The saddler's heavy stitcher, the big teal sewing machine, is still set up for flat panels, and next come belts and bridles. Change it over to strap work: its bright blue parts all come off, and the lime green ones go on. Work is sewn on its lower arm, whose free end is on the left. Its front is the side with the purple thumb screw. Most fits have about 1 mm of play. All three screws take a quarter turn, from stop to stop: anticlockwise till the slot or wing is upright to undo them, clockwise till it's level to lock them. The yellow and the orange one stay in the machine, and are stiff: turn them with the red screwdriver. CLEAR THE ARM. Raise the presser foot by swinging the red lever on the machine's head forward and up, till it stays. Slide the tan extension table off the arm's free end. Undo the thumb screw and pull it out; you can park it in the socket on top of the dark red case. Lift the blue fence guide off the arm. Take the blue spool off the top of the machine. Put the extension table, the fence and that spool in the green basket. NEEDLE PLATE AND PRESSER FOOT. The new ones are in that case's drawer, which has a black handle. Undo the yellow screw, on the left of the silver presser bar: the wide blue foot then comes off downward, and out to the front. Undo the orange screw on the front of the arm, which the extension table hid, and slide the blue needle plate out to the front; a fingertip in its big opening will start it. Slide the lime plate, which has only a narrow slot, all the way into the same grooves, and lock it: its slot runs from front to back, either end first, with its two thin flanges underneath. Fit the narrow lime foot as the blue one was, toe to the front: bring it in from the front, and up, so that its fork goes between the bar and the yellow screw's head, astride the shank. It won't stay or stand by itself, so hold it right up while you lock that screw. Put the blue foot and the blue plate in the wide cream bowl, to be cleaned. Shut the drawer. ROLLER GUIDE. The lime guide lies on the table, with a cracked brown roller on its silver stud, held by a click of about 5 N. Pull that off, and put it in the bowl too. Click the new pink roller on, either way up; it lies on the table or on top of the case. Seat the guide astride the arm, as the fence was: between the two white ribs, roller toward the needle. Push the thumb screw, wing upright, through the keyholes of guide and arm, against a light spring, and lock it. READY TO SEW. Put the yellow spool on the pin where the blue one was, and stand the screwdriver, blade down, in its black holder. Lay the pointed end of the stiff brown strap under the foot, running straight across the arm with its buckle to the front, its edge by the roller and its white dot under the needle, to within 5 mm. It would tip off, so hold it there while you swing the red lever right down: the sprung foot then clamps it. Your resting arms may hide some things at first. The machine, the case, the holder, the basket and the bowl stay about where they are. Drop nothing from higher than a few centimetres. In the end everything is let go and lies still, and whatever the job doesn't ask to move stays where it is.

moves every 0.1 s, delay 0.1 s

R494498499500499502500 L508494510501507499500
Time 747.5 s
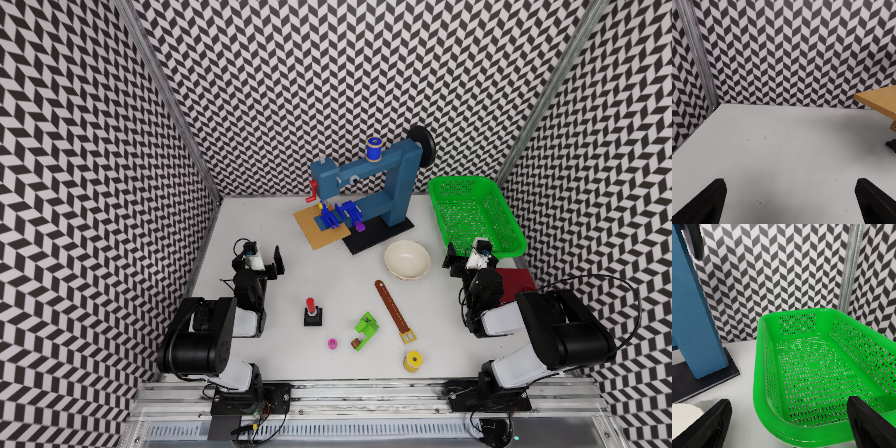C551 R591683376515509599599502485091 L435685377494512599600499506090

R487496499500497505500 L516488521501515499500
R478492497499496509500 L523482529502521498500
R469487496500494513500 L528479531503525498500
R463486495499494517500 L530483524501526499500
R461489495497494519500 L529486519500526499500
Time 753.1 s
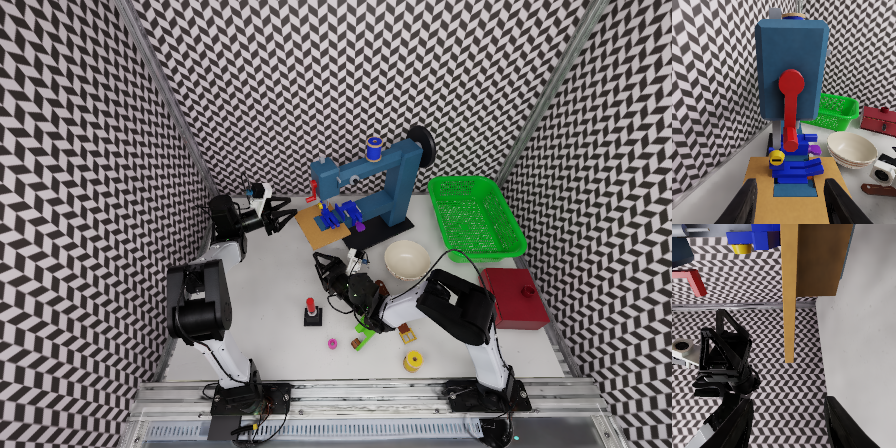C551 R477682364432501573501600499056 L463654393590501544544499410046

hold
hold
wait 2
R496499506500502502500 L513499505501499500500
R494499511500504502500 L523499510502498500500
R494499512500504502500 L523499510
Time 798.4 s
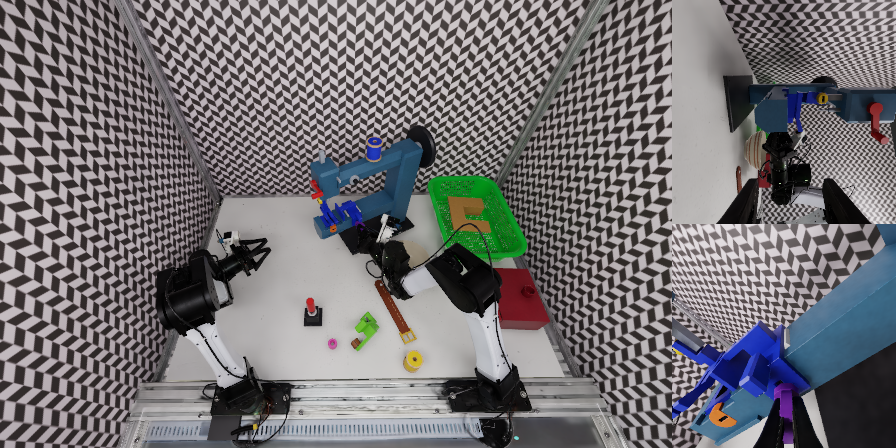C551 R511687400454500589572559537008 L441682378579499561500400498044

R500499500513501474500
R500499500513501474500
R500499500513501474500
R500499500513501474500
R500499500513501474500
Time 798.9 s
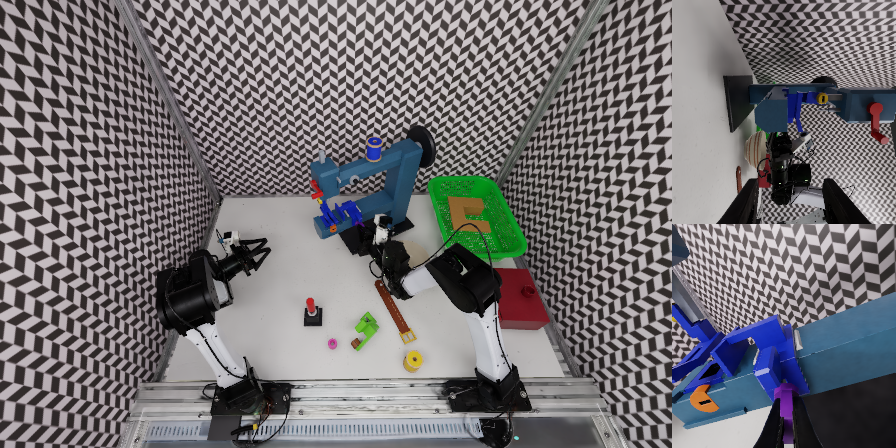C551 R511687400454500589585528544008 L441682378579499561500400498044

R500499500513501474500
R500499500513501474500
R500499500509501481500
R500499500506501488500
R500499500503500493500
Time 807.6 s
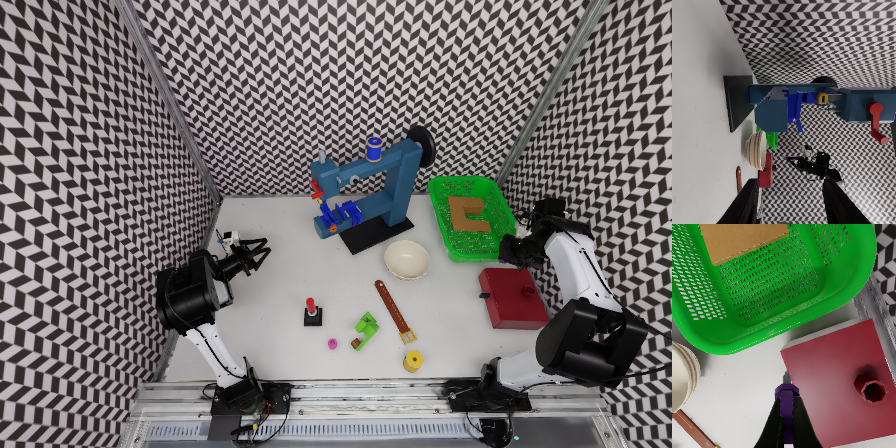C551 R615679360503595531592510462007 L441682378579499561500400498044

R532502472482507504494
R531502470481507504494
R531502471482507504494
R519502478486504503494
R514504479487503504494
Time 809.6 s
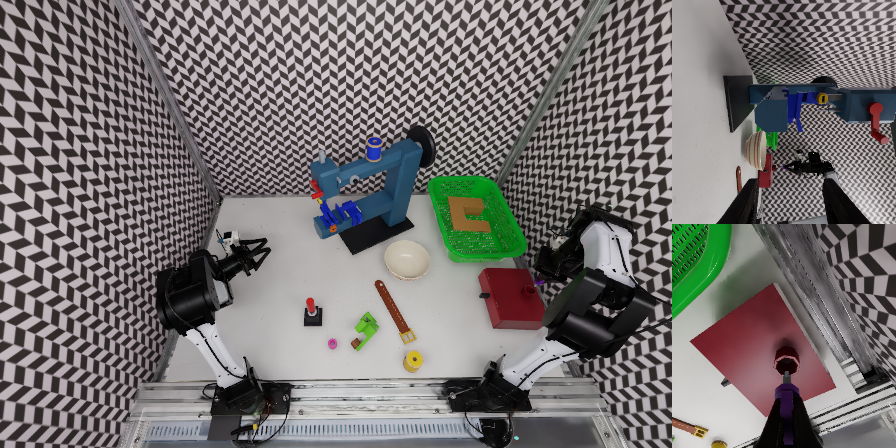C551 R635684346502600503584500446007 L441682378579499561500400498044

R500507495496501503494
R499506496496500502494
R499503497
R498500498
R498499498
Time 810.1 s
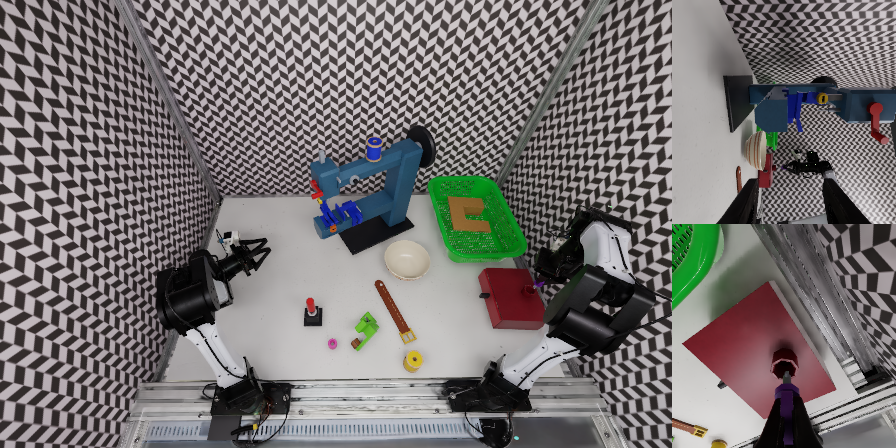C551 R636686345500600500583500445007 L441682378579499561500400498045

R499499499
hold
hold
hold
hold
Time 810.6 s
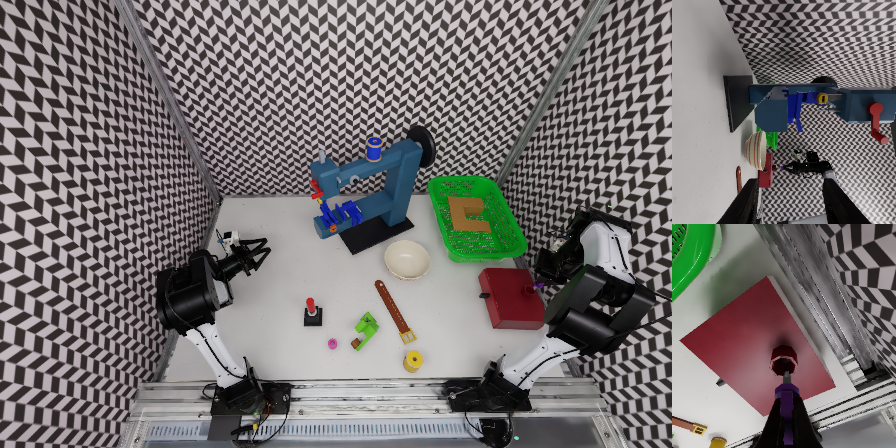C551 R635686345500600499584500445007 L441682378579499561500400498045

hold
R498502502
R496505503501500500494
R497505502
R496508502
R494510502
R494509502
R494509502502501501494
R495508502
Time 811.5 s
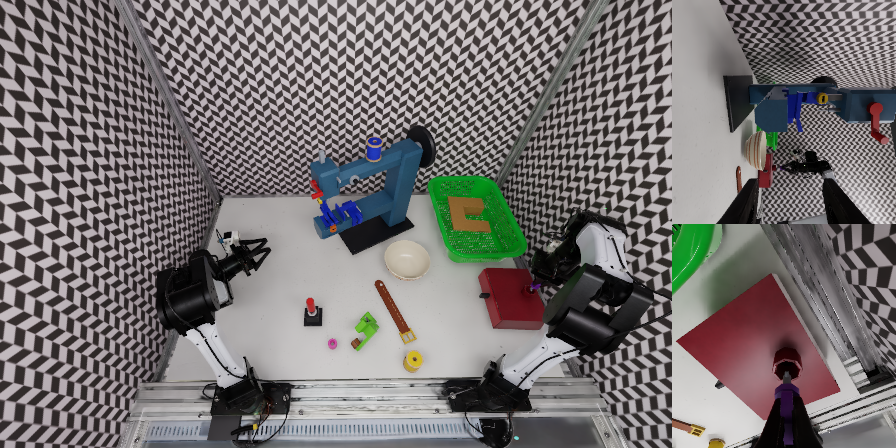C551 R634688345499600499584500446007 L441682378579499561500400498045

R495508502
R497504502
R497501503503502500494
R497501502
R496501501
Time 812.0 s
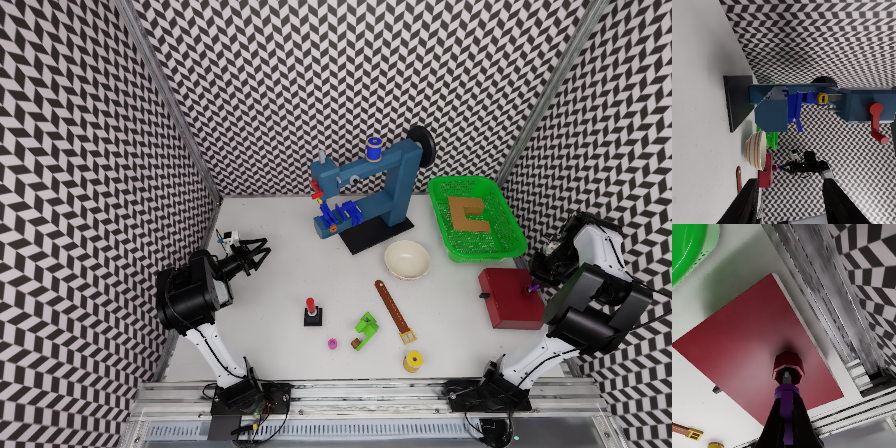C551 R634690345499600499584500446007 L441682378579499561500400498045

R496501501
R497499501
R497496502
R498496501
R498498500
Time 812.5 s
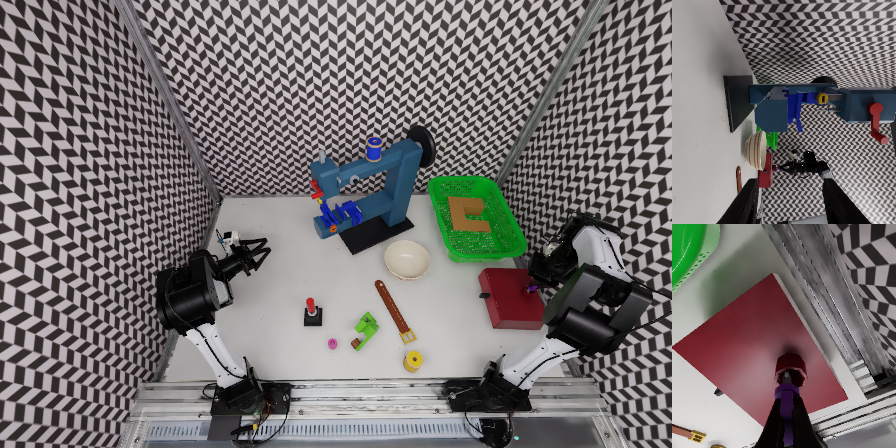C551 R634691345499600500583501445007 L441682378579499561500400498045

hold
hold
hold
hold
R501504500
R501508500
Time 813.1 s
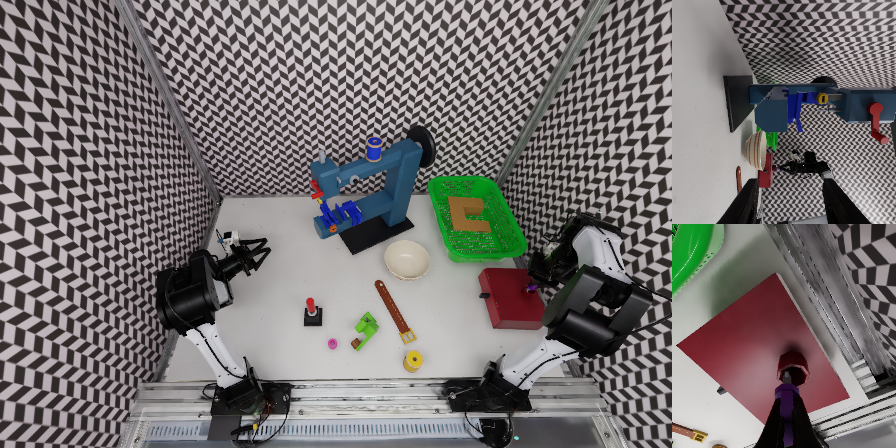C551 R633690345499600501583501445007 L441682378579499561500400498045

R500508500
R500509499
R500509499
R500509499
R500510499
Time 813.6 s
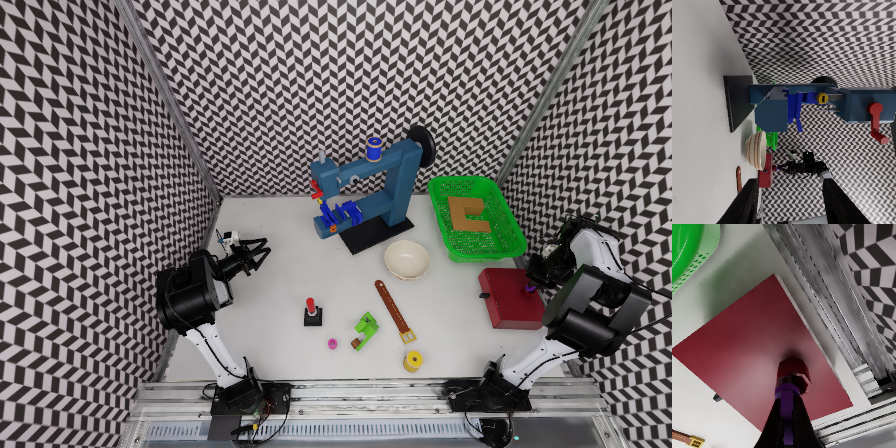C551 R633693345499600502583501445007 L441682378579499561500400498045

R500510500
R500510500
R499509499
R499509498
R499509498
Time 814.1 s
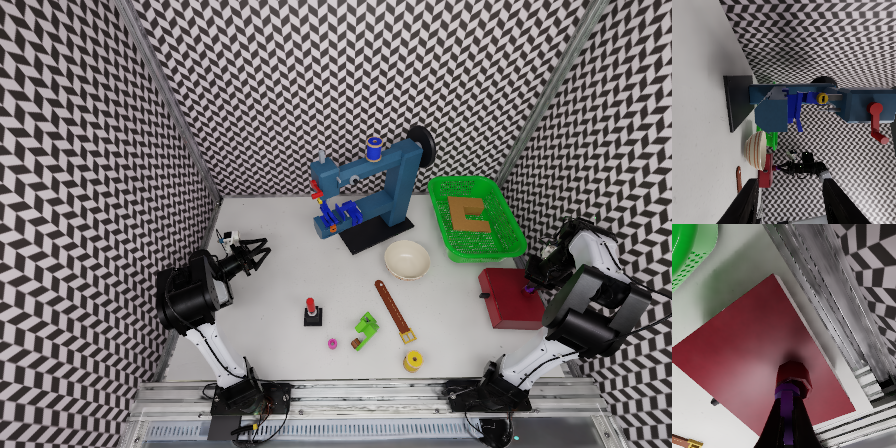C551 R633694345500600502583501445007 L441682378579499561500400498045

R499509498
R499509498
R499509498
R499509498
R499509498
R499504498
R499499498
R499495498
R500490499
R500485499
R500483499
R500482499
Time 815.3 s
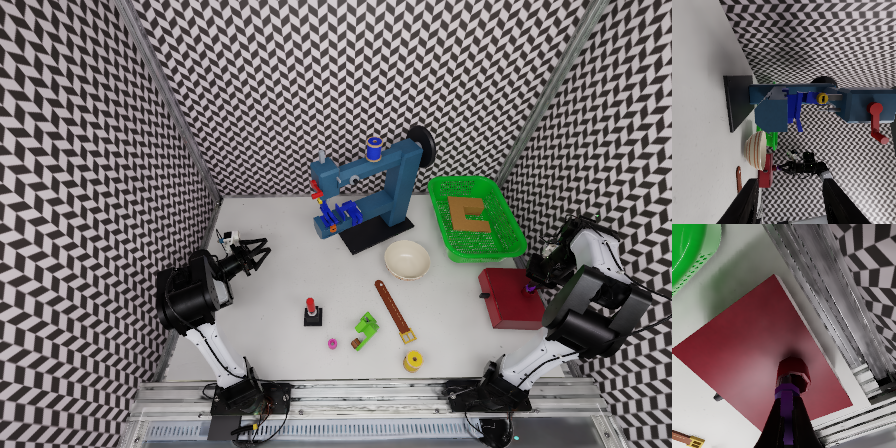C551 R633691345500600502583501445007 L441682378579499561500400498045

R501482499
R501487499
R501492499
R500496498
R501497499
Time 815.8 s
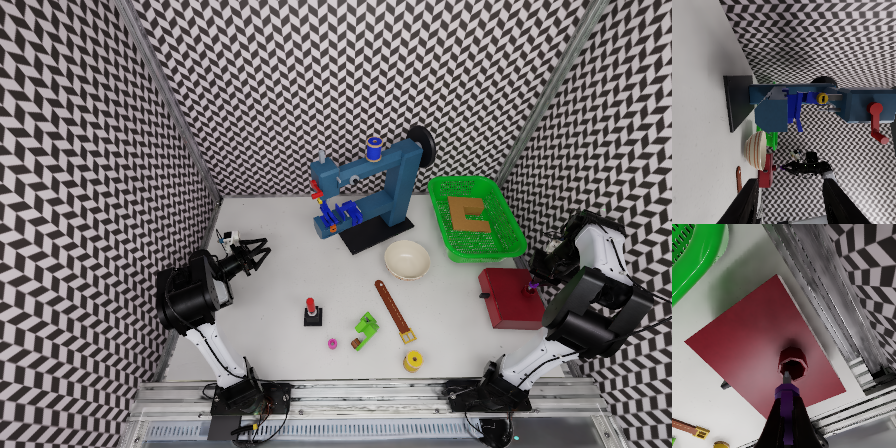C551 R633687345499600501583501445007 L441682378579499561500400498045

R502497500
R502498501
R502499501
hold
hold
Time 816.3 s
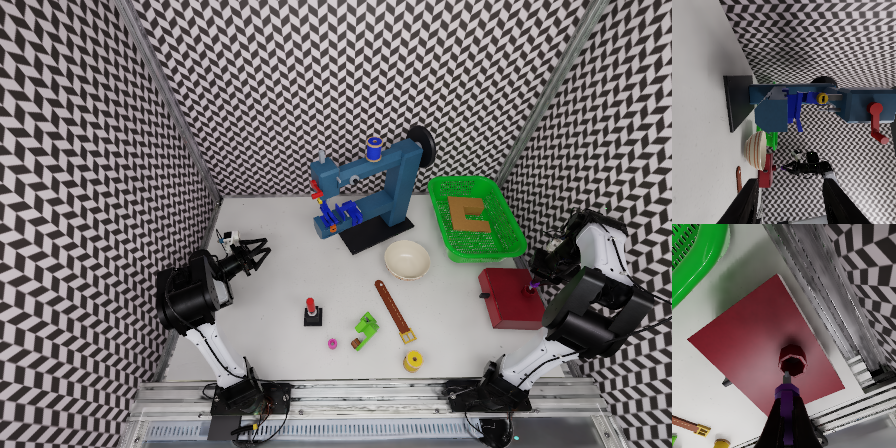C551 R633686345499600501583501445007 L441682378579499561500400498045

R501502500
R501502500
R500502500
hold
hold
hold
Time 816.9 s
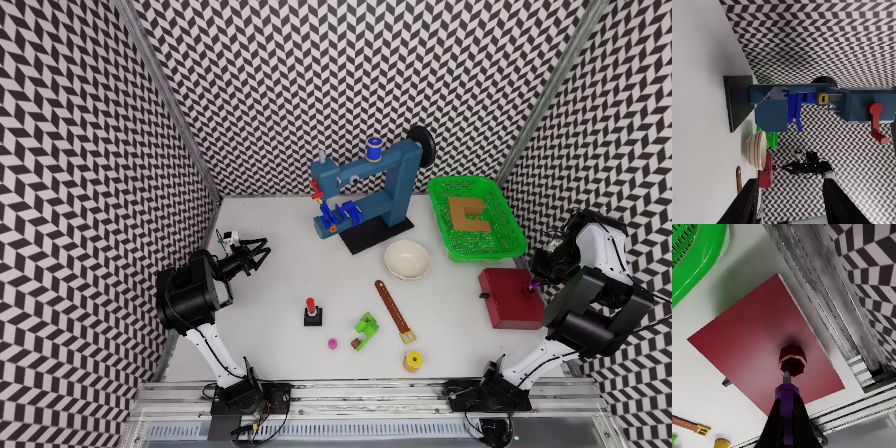C551 R633686345499600501583501445007 L441682378579499561500400498045

R502503500499500499494
R503506501498500499494
R505508501497500499494
R505506501
R504502501
R504499502
R504498502
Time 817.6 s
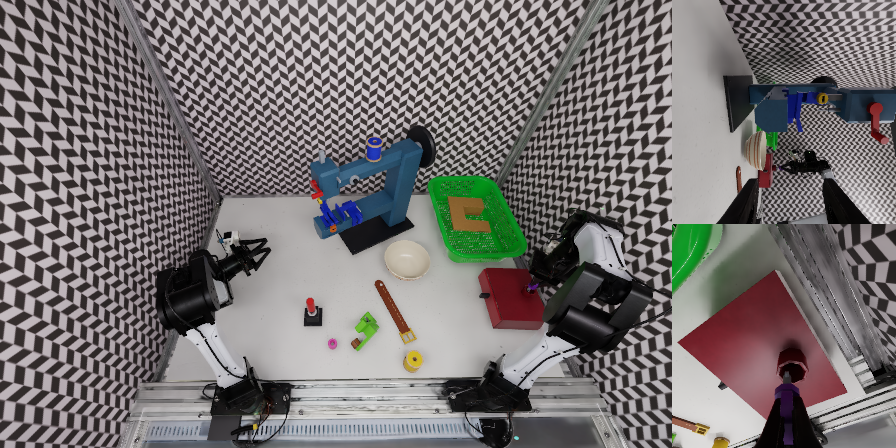C551 R633689345497600498583501445007 L441682378579499561500400498045

R504498501
R503498501
R503499501
R502499501
hold
hold
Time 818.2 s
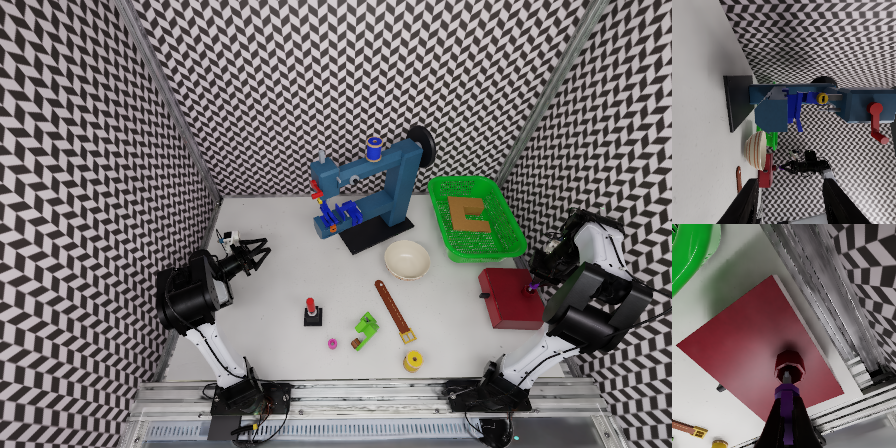C551 R634689346499600498583500445007 L441682378579499561500400498045

hold
R500503500
R499507500
R499510500
R498513498
R497514496
R497514496
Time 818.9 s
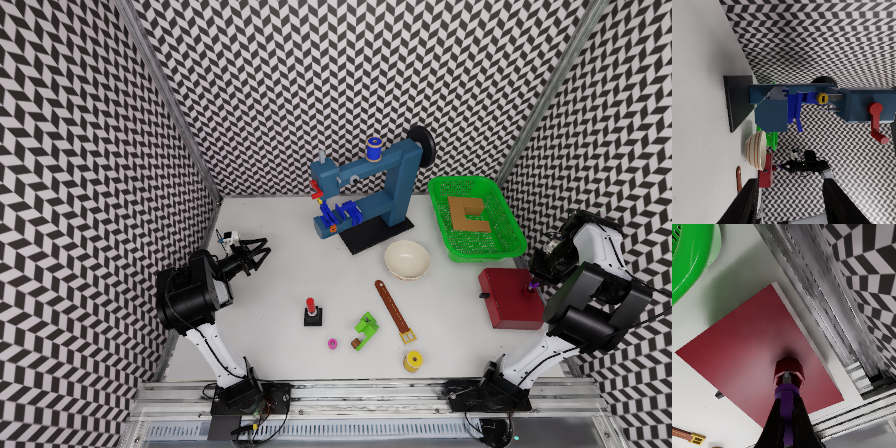C551 R635690347500600500583500445007 L441682378579499561500400498045

R496517495
R496519495
R496519495497500502494
R496519495497500502494
R496519495497500503494
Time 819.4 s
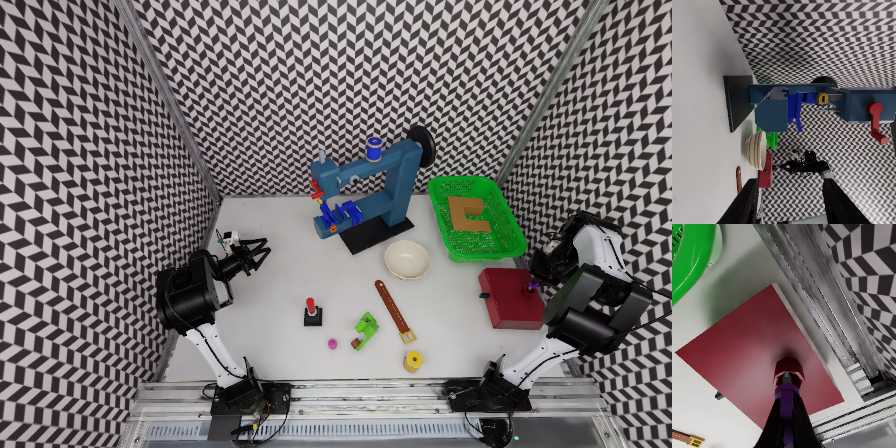C551 R635690346501600501583500445007 L441682378579499561500400498045

R496519495496500503494
R496519495496500503494
R496519495496500503494
R496519495496500503494
R496519495496500503494
R496514495496500503494
R496509495496500503494
R496505495496500503494
R496500495496500503494
R497495497497500502494
R497491497497500502494
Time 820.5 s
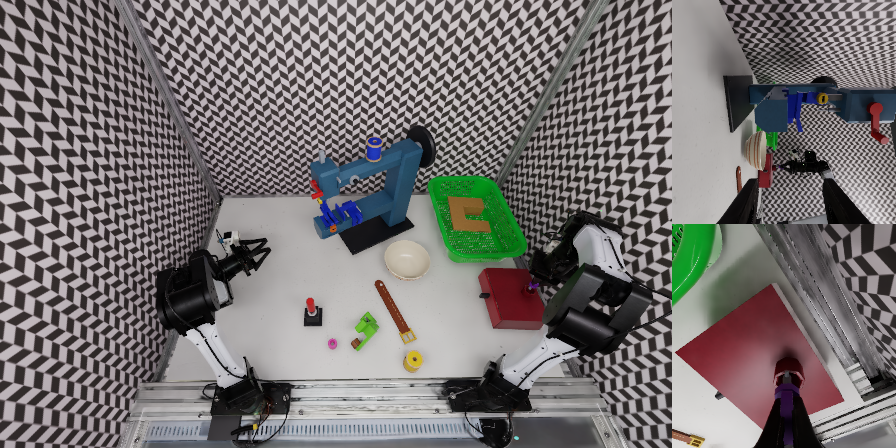C551 R635689347501600501583500445007 L441682378579499561500400498045

R497488496498500502494
R496488495497500502494
R496493495497500503494
R496498495497500503494
R496502495497500503494
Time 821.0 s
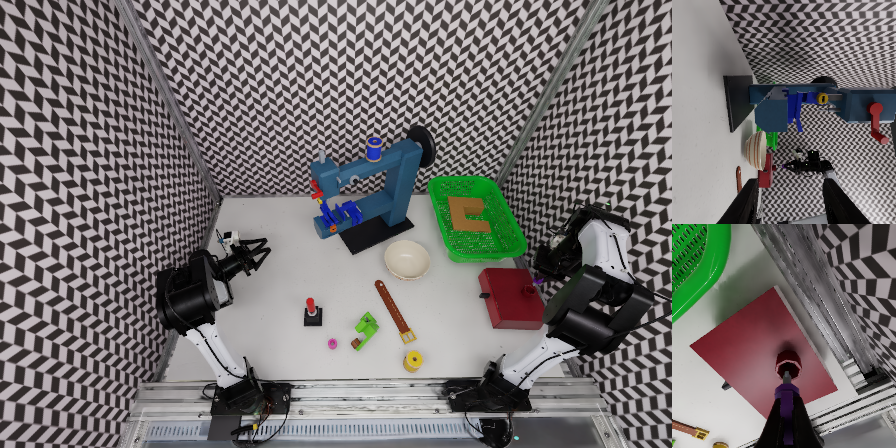C551 R635684347502600501583499445007 L441682378579499561500400498045

R496504495497500503494
R496504496497500502494
R497504497498500502494
R497503497
R498502498
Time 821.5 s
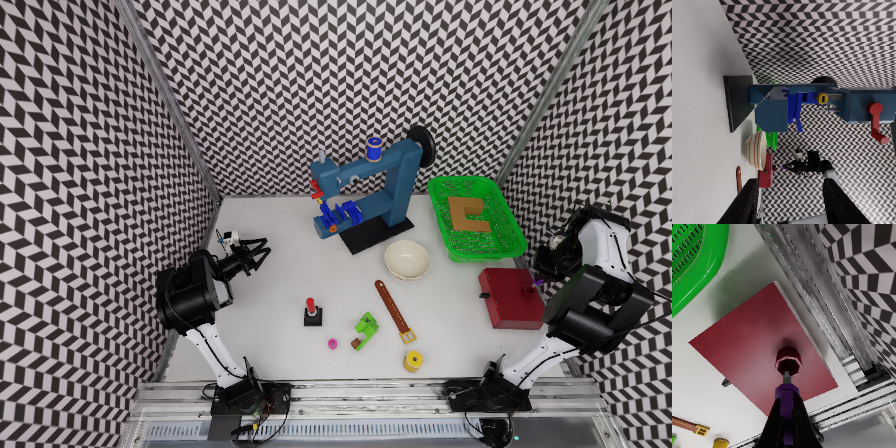C551 R635684346500600500583499445007 L441682378579499561500400498045

R498502498
R499502498
R499502499
R499502499
hold
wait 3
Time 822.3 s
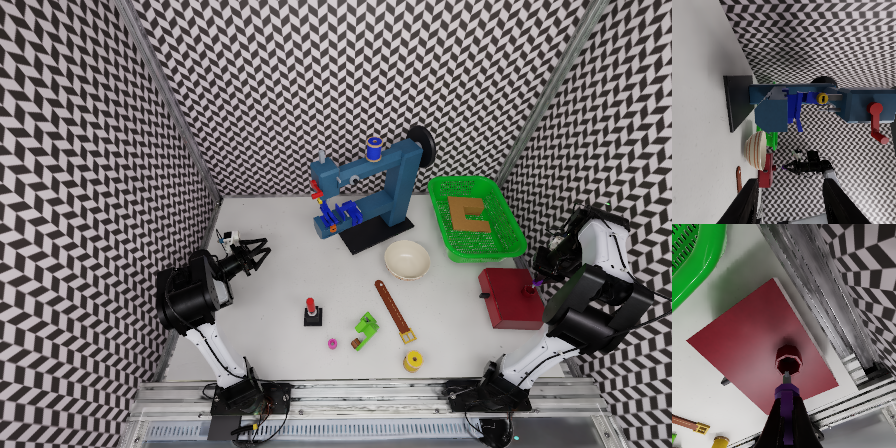C551 R634685346500600499583500445007 L441682378579499561500400498045

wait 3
R500502501
R499505501499499500494
R499506502
R499507503
R498509504
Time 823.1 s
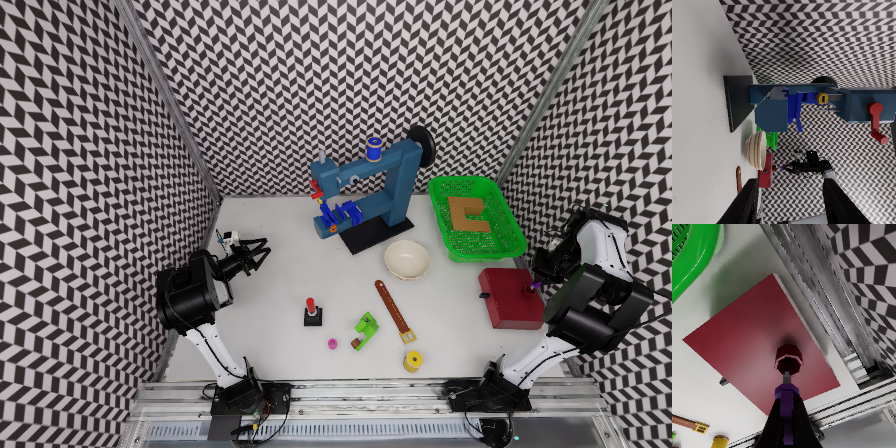C551 R634686345499600498584500445007 L441682378579499561500400498045

R499508503
R499505504
R501502504
R500501504
R500501503
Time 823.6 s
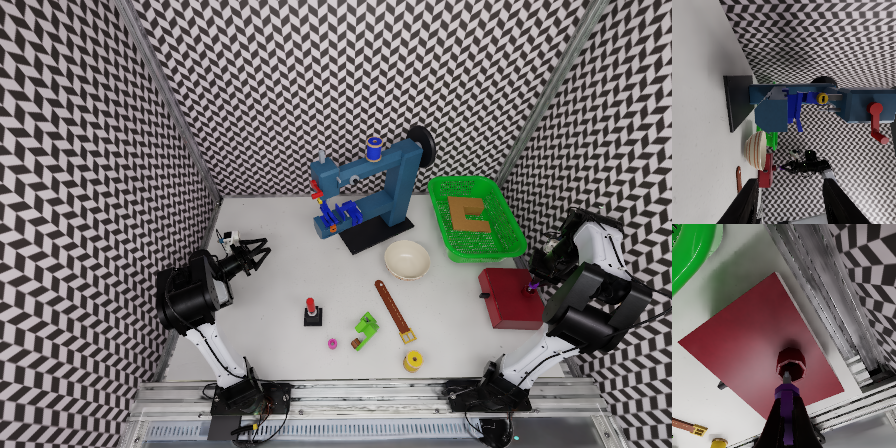C551 R633688346499600498584500446007 L441682378579499561500400498045

R500501502
R500501502
hold
hold
R500504500
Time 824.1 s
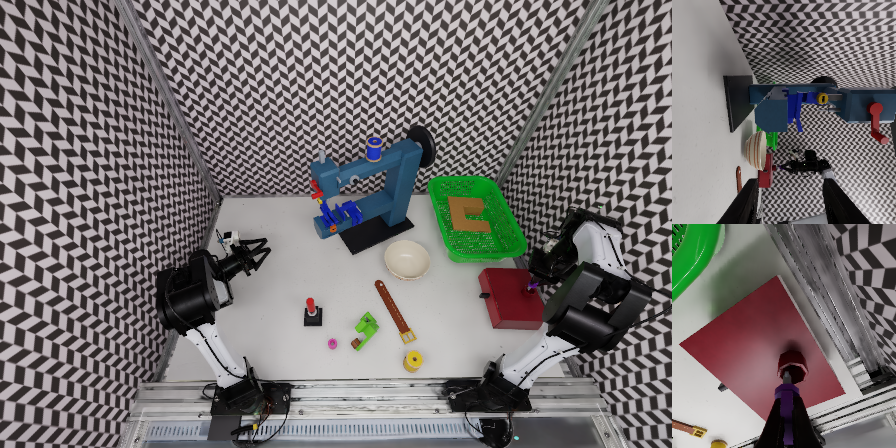C551 R633689346499600498584500446007 L441682378579499561500400498045

R500508500
R500507499
R501507500
R501507501
R501508501
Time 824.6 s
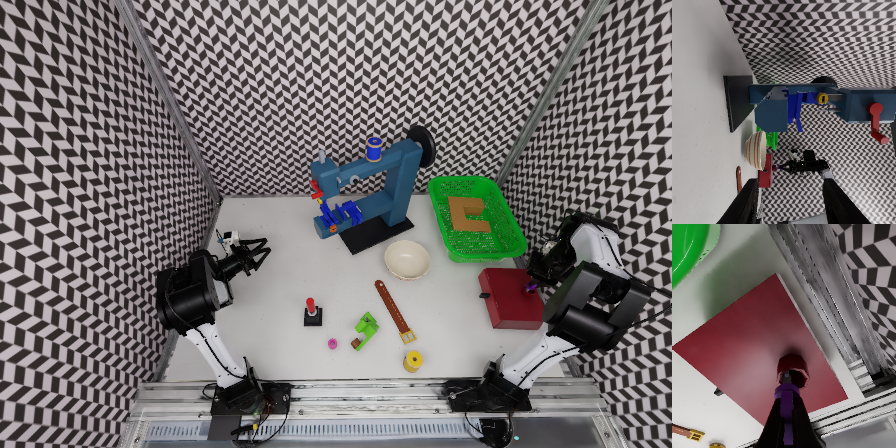C551 R633692346499600497584499446007 L441682378579499561500400498045

R501508501
R501508501
R501508501
R500505501
R500503501
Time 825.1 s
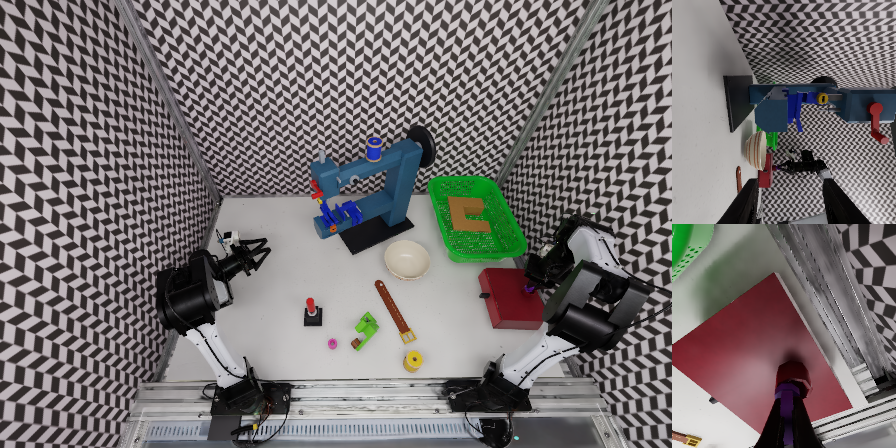C551 R633694346499600497584499446007 L441682378579499561500400498045

R500503500
R500503500
R500503500
R500503500
R500503500
R500503500
R500503500
R500503500500500500536
R500503500500500500536
R500502500500500500525
R500498501
R500497500
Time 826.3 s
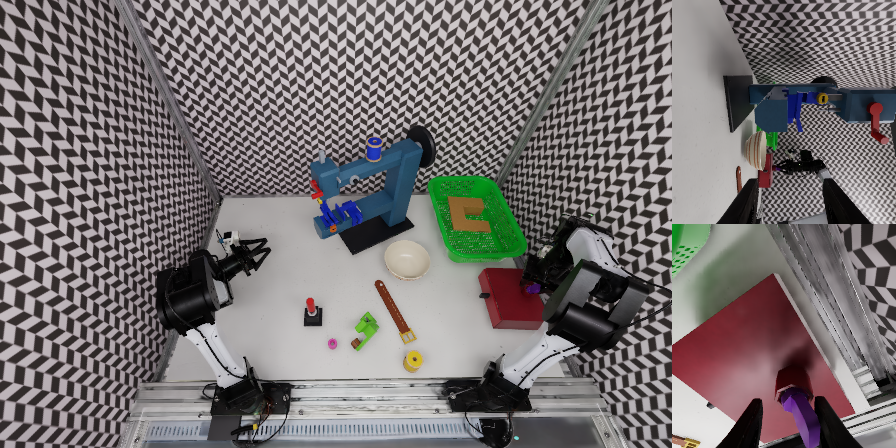C551 R633696346499600498584499446042 L441682378579499561500400498045

R500497500
R500497500
R500490500
R500482501
R500477501
R501474501
R499474499
R498473497
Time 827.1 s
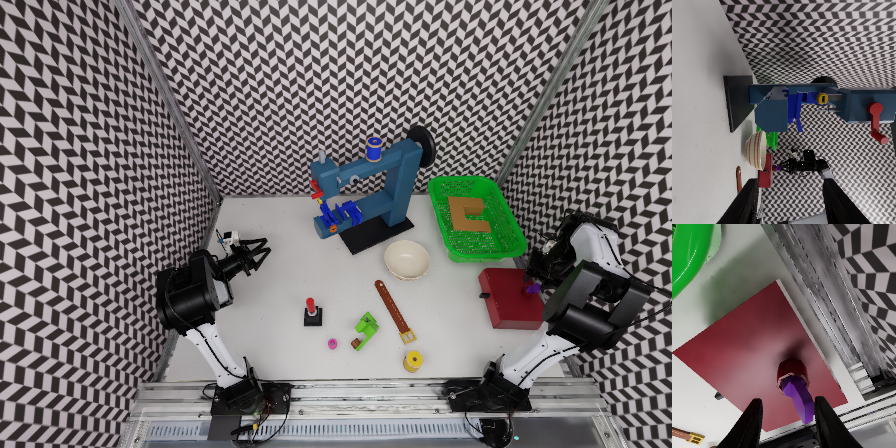C551 R634690347500600498584499446042 L441682378579499561500400498045

R493469500501499500500
R487466502503498500500
R474473507508495499500
R463479511512492499500
R459485512514491500500
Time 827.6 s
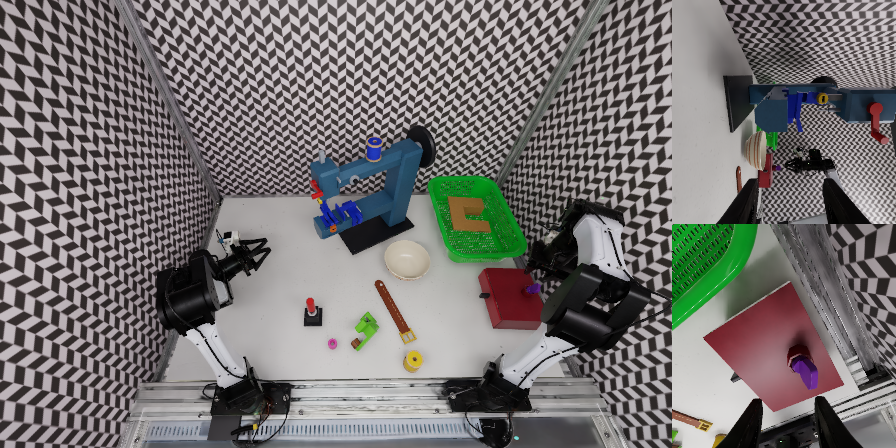C551 R628681349501600502587500451042 L441682378579499561500400498045

R459490516516491500500
R461494519518492500500
R462495521518492500500
R462492523520492500500
R462490526521492500500
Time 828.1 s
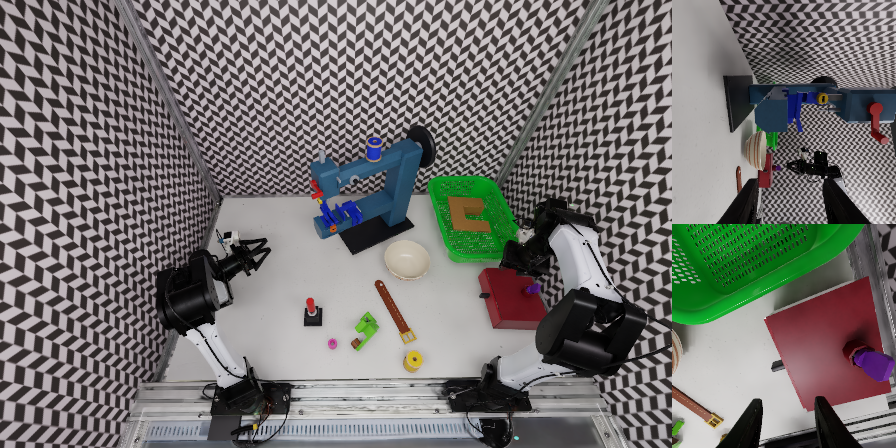C551 R611680353499598518593507464042 L441682378579499561500400498045

R463491525521493500500
R462491526521492500500
R462490527521492501500
R464489527521493501500
R463487527522493501500
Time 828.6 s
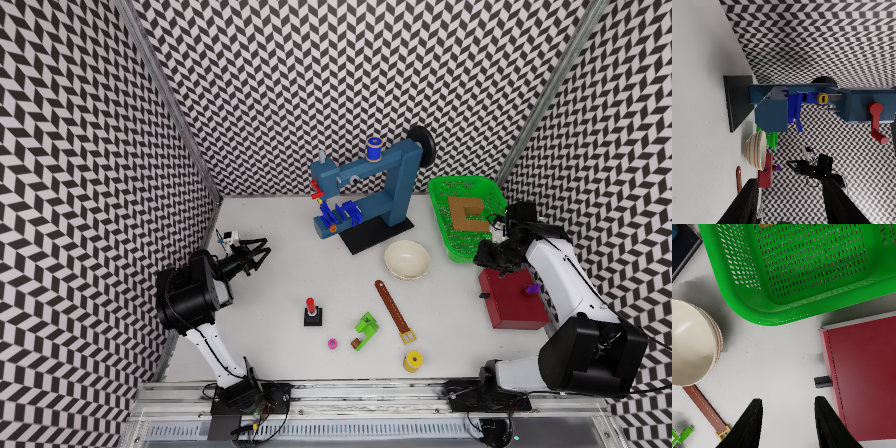C551 R594680359496593535597512479042 L441682378579499561500400498045

R462486527523493501500
R463485527522493501500
R464484528523493501493
R464484529524493501493
R466483527523494501495
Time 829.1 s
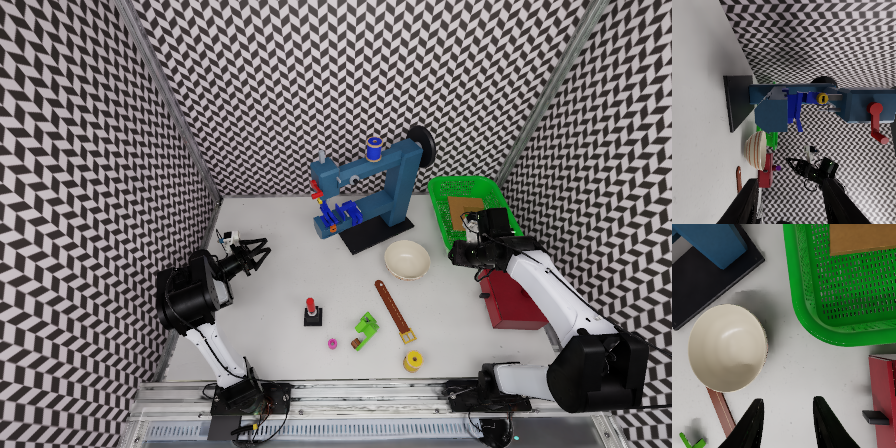C551 R579681365489586549598517494038 L441682378579499561500400498045

R464481527524493501500
R463479528525493501500
R464480526524494501500
R463478526525494502500
R462477527526494502500
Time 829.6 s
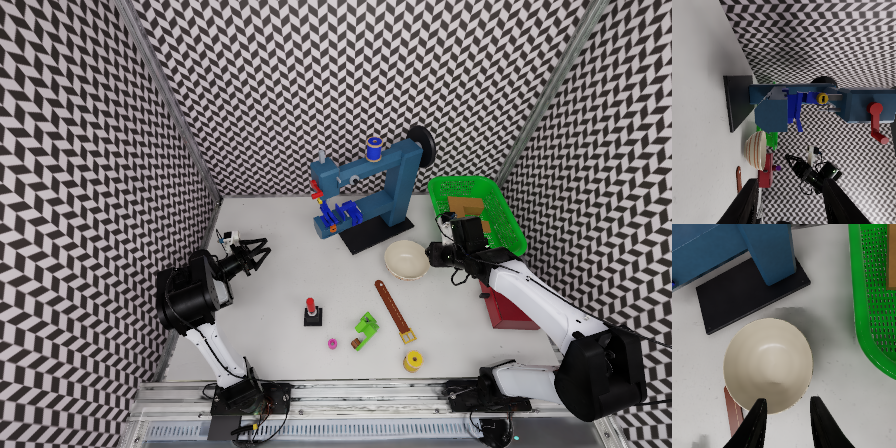C551 R561680370480574564598516512035 L441682378579499561500400498045

R464479526524494502500
R462480526524494502500
R461481526524494503500
R462480524524494502500
R460479524524493502500
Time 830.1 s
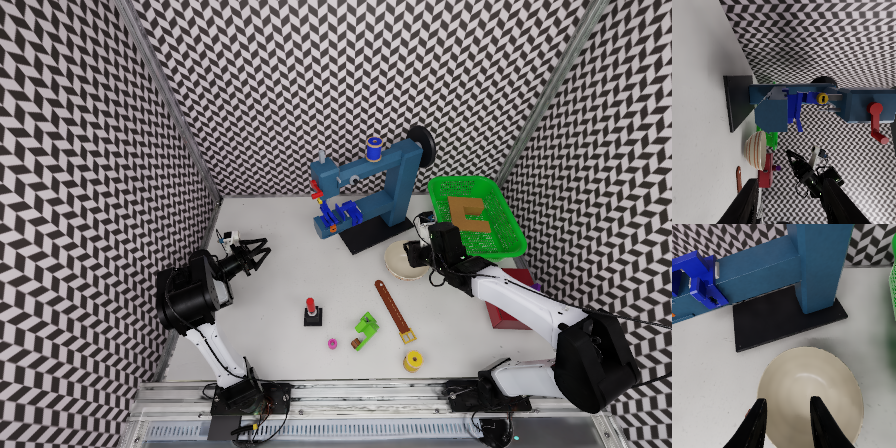C551 R545680375471560575596514526035 L441682378579499561500400498045

R459476524526492502500
R461475523525493503500
R460476521525492503500
R460474520525493503500
R462474518525493503500
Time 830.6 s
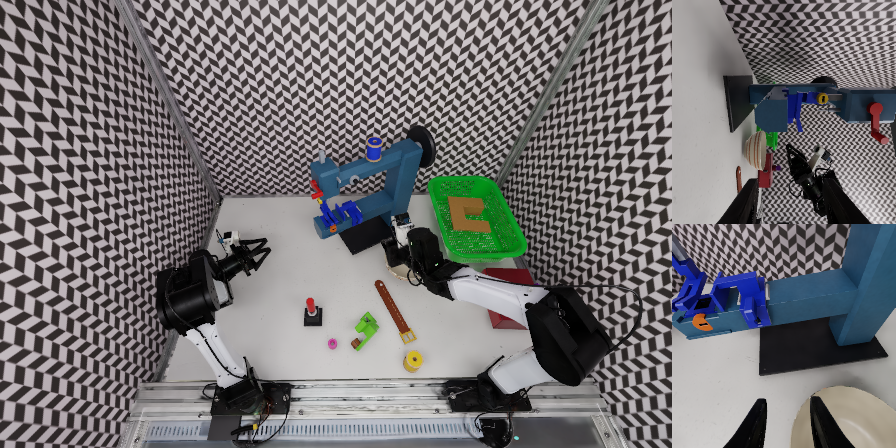C551 R528680381461545581591508540035 L441682378579499561500400498045

R468475520522495503500
R476473522519497504500
R481471523516499504500
R485469519515499505500
R488471517513500505500
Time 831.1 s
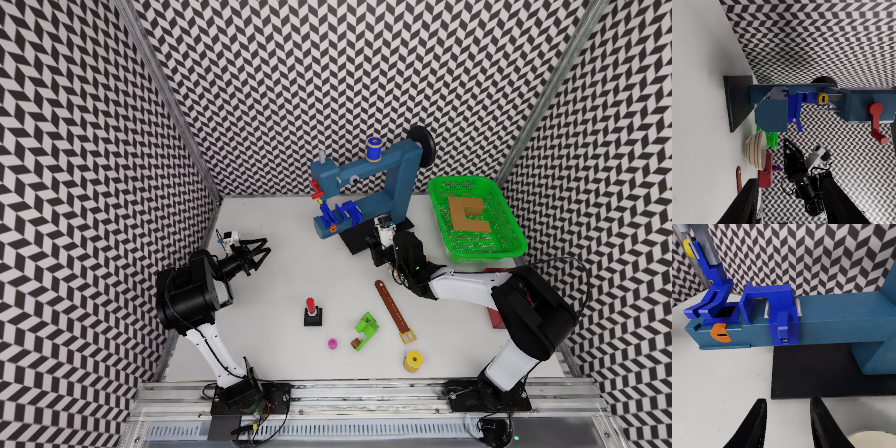C551 R519681385456535583589503546035 L441682378579499561500400498045

R492476516511500504500
R493479517509500503500
R494479517508501503500
R495480517508501503500
R495481517508501503500
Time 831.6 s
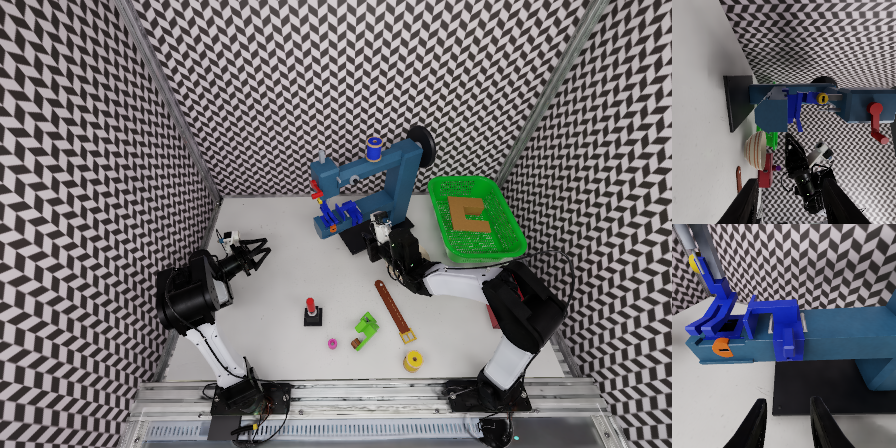C551 R516680388456532584589502546035 L441682378579499561500400498045

R496482515507501503500
R497482512507501503500
R498480510507500503500
R499480509507500503500
R499481509507500503500
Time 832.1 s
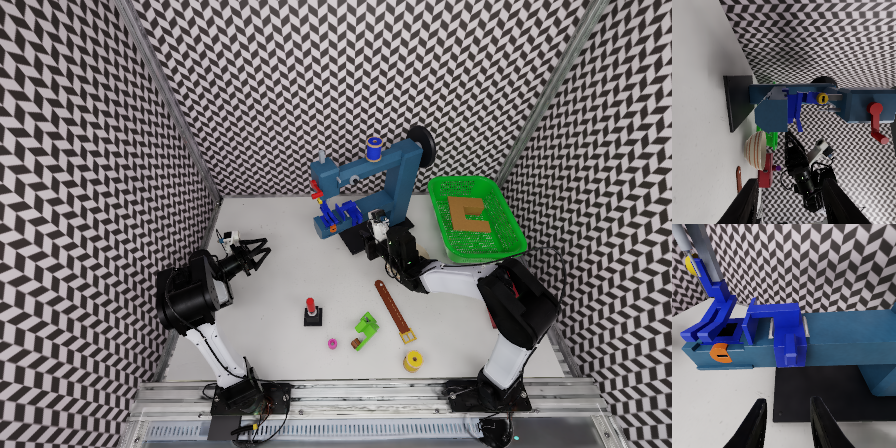C551 R515680390456532584589502546035 L441682378579499561500400498045

R499481509507500503500
R499483508507501503500
R500488505505501502500
R500495502
hold
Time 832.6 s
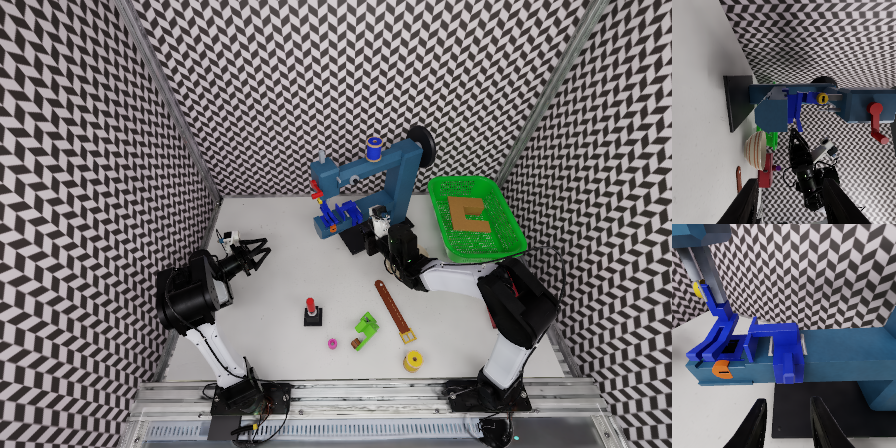C551 R515675392455525586589502546035 L441682378579499561500400498045

hold
hold
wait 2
R498503504
R497504508
R495504510
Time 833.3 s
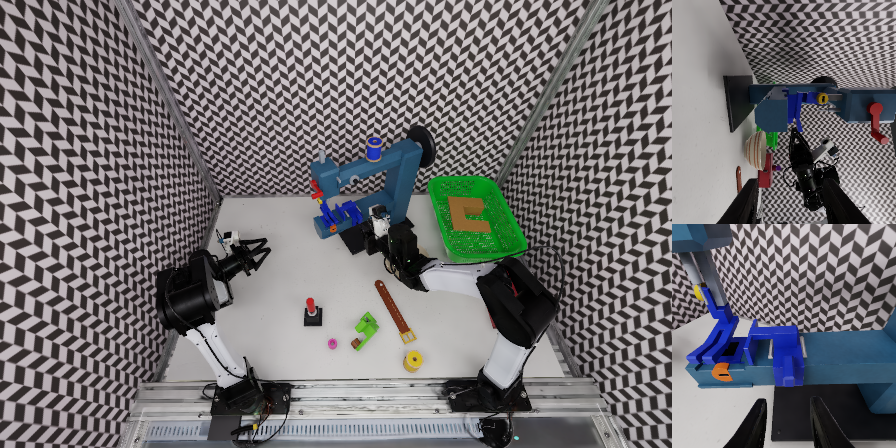C551 R514676393455525586589502546035 L441682378579499561500400498045

R497502507
R498500506
R498500506
R497501508
R496503508
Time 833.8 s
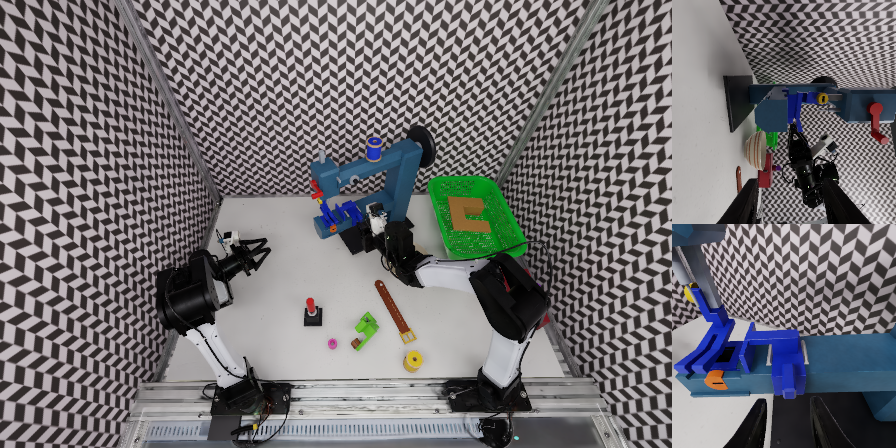C551 R513676396456525586589502545035 L441682378579499561500400498045

R497503506
R498502503
hold
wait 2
R498502503499499499500
R497503506
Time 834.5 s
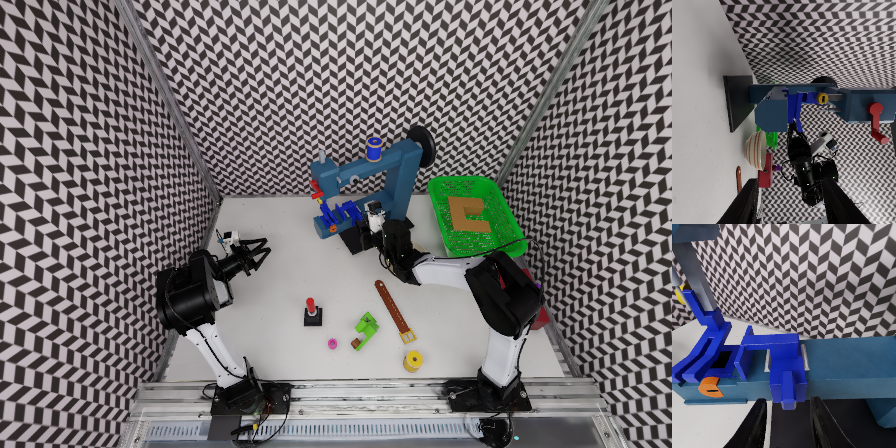C551 R512677398456525586589502545035 L441682378579499561500400498045

R497505507
R497507506
R496508505498498498500
R495508505498498499500
R496506503
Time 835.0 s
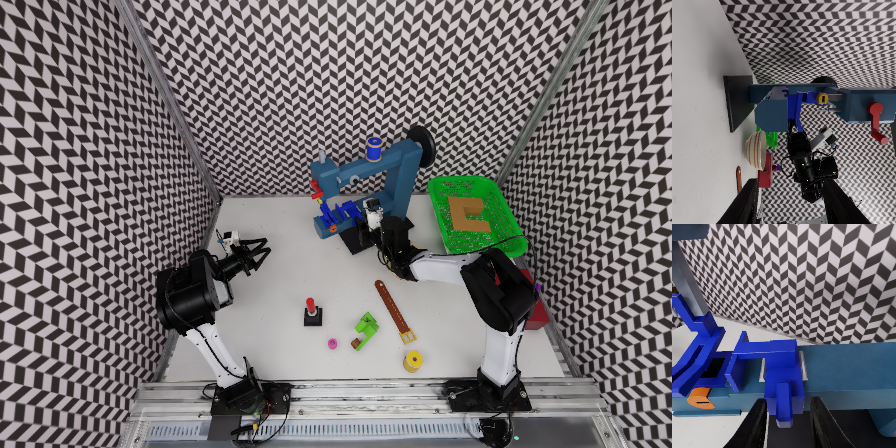C551 R511677401456525586589501545035 L441682378579499561500400498045

R497505501
R498504499
R498503498
R498504498
R499504498
R499504498
R499503499
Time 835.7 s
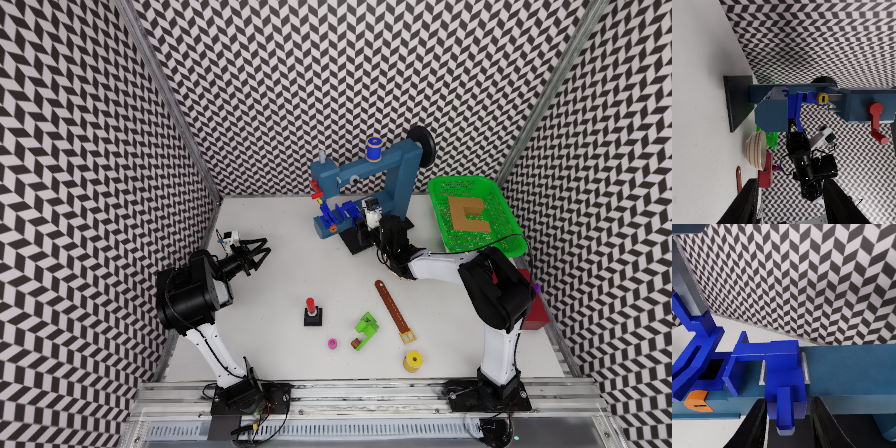C551 R511678402455525586589501546035 L441682378579499561500400498045

R500502499
hold
hold
hold
R500500500500500500466
